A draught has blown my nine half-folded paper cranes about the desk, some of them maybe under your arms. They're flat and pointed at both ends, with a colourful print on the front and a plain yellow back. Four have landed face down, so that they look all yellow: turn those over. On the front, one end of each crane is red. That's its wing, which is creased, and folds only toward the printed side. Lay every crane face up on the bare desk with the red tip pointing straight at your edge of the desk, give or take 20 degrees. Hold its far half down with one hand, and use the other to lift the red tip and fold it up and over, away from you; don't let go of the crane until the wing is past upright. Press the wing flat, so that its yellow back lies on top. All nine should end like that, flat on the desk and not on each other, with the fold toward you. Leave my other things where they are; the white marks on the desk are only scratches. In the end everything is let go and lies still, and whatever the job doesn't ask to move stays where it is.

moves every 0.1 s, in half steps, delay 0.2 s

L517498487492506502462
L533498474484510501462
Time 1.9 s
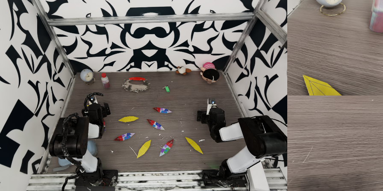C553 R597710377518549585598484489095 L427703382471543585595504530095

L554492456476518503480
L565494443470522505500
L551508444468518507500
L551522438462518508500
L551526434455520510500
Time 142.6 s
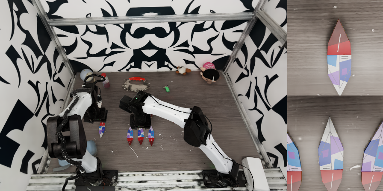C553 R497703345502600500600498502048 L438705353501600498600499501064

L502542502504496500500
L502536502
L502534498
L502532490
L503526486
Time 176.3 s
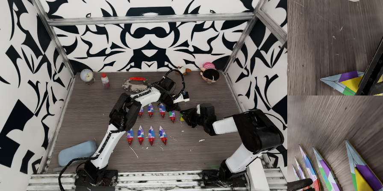C553 R558712373449560562539580455034 L553709380568573491499489401002

R490484461484496495500 L442442533521502477500
R484496457484494495500 L444450531521504477500
R484504463486494495500 L472440537523506475500
R472508459490492498500 L484444539525506475500
R464512456492490498500 L494450536527506475500
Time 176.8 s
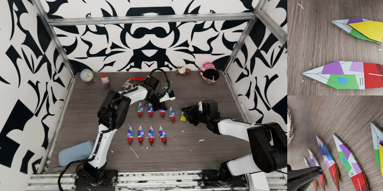C553 R556703369448562559542579455034 L533711382567573493504487401002

R460512454494488498500 L497456530525506477500
R474528459494492498500 L515456531525504477500
R486542463492496498500 L530446537525504477500
R491548468492498498500 L542444536525504477500
R491542478 L542448534523504477500
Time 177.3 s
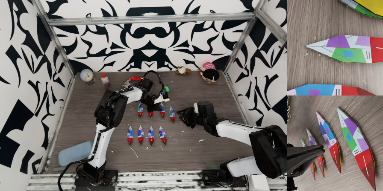C553 R550703364444562555546578458034 L529715382568573493503488401002

R493530484 L538450534521504479500
R497526488 L539454530519504481500
R498528490 L539458528517502481500
R500534490 L541460528517502481500
R501538488 L541464530517502481500
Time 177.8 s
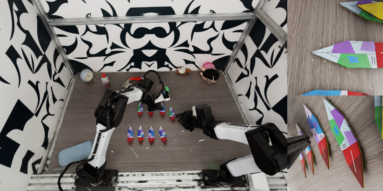C553 R549707362444563553547578458034 L530714383570572495502491400002

R501532488 L537466528515502483500
R501524488 L533468528515502483500
R501518488 L531468527513502485500
R501518488 L531468527513502485500
R501518488 L531468527513502485500
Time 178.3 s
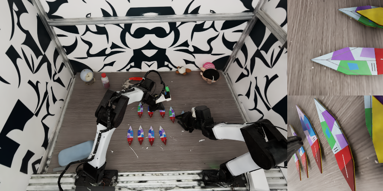C553 R549710362444563553547577457034 L532714384570571496502493400002

R501520486 L531466527513502483500
R501518488 L529466527513502485500
R500510492 L521470523511502486500
L513480515508500490500
L508490506504500494500
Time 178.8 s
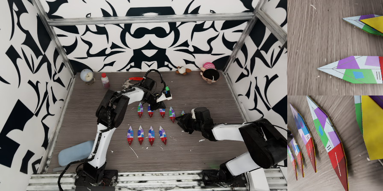C553 R549712361444564552547577456034 L535711386574568498501497400002

hold
L498502498
L496504496
L496506496
L496506496
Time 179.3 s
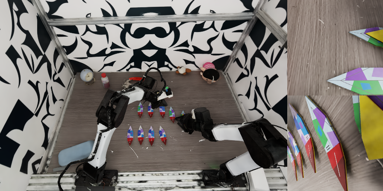C553 R549712361444564553546577456034 L536709388576565500501499400002

L496506496
L496506496
L496504496
hold
hold
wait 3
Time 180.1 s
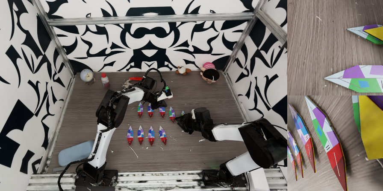C553 R549712361444564553546577456034 L536710387575566499501498400002

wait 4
R500504502 L524500503
R500508504 L550504504
R498514504 L562510507
R498516506 L563520513
R496514506 L537538516
R494510508 L517548521502494504500
R494506508 L505538522504494504500
R496502508 L503524522504494502500
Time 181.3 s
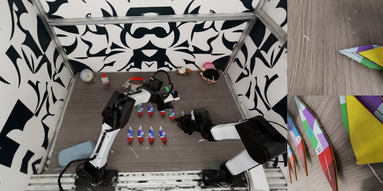C553 R548716361444565551547576455034 L546714384576565496498497400002

R498500508 L503510522506494500500
R500500506 L503506520506496500500
R500500506 L501510518
R500502504 L499512516
R496504504 L499518514
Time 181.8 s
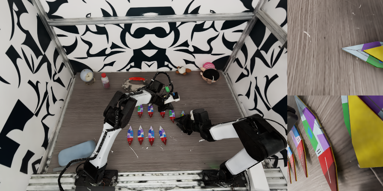C553 R548716361444565552547576456034 L546715385576565497499497400002

R492506504 L501522512
R486504503 L500518508
R484502505 L498514504
R482500509 L496514502
R481500511 L492514498
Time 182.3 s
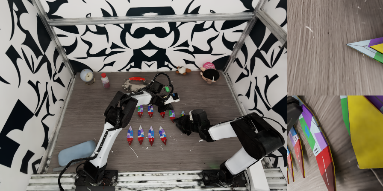C553 R546717361444564552547577456034 L547718387575566499500499400002

R481500515 L490514494
R481500517 L488514491
R481500519 L490514492
R483500521 L488514491
R489490522 L488514491
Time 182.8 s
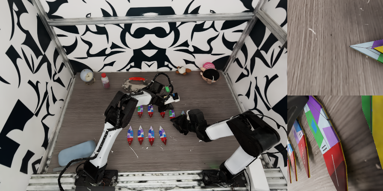C553 R542717362443563552547577457034 L547718387576565500500501400002

R495484522 L488514491496498504500
R497478520 L488512491496498504500
R499478518 L488512491496498506500
R501474518 L490512492494498506500
R501470520 L490512492494498506500
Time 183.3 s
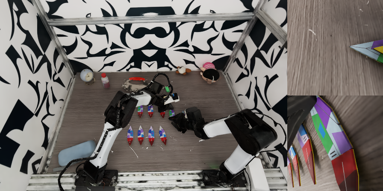C553 R540717364444565551547576456034 L547718387577564500499501400002

R501466522 L488512491494498508500
R501462526 L490512492494498506500
R503466524 L488512493494498506500
R503470520 L490512492494498506500
R501476514 L490512492496498506500
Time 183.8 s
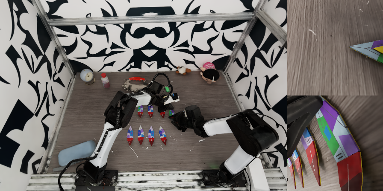C553 R540715365444566551548576455034 L547718387577564500499501400002

R501478514 L490512494496498506500
R501476514 L490512494496498506500
R501478512 L490512494496498506500
R500486508 L490510494496498506500
R498496502 L492510496496498506500
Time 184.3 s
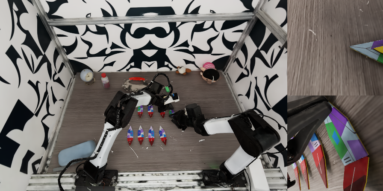C553 R541713367445565552547576455034 L547718387577564500499501400002

L492510496496498506500
L492510496496498506500
R500498508 L492510496496498504500
R501494516 L492510496496498504500
R501494528 L492510496496498506500
R500500534 L494510496
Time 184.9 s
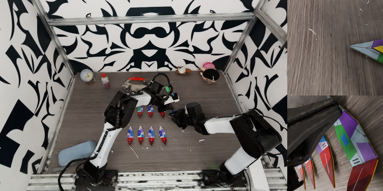C553 R541711369444564553547577456034 L547718387577564500500501400002

R500516534 L494510496
R503530532 L494510496
R507542526 L492510496
R507546524 L494510496
R507552512 L494510496
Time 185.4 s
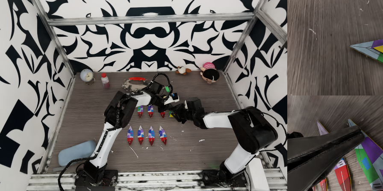C553 R541710376444563554546578457034 L547718387577564500500501400002

R506554504 L494510496
R506550496 L494510496
R509558488 L494510496
R513562483 L494510496
R513562479494502496500 L494510496
